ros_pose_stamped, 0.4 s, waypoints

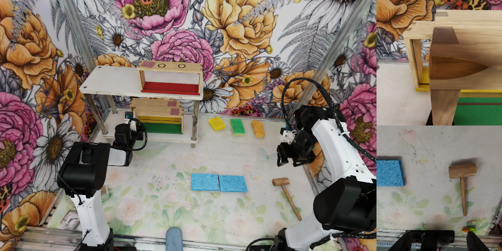R 262 -353 200, -1 0 -100, -2 -100 0, 60. L 533 276 125, 98 -6 -20, -6 -100 1, 7. Camera -113 50 790, 69 -3 -72, -1 -100 4
right_pose: {position: {x: 0.2620, y: -0.3533, z: 0.2000}, orientation: {x: 1.000, y: -0.009, z: -0.006, w: 0.000}}
right_gripper: {position: 0.0598}
left_pose: {position: {x: 0.5328, y: 0.2758, z: 0.1252}, orientation: {x: 0.774, y: -0.018, z: 0.633, w: 0.022}}
left_gripper: {position: 0.0070}

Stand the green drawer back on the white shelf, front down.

right_pose: {position: {x: 0.2620, y: -0.3535, z: 0.2000}, orientation: {x: 1.000, y: -0.009, z: -0.006, w: 0.001}}
right_gripper: {position: 0.0604}
left_pose: {position: {x: 0.5283, y: 0.2752, z: 0.0982}, orientation: {x: 0.786, y: -0.028, z: 0.617, w: 0.016}}
left_gripper: {position: 0.0455}
